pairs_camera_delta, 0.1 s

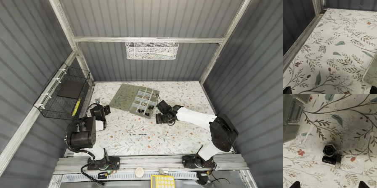R 152 201 877, -14 39 91, 99 2 14, 69. L -335 109 940, -35 -39 85, 93 -21 29, 94. Camera 877, 0 -64 -77

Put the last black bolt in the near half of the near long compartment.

R: position x=+2 y=+11 z=+9 rotation rx=-1.1 ry=+0.6 rz=-0.2 grip=+1 | L: position x=+0 y=+0 z=+0
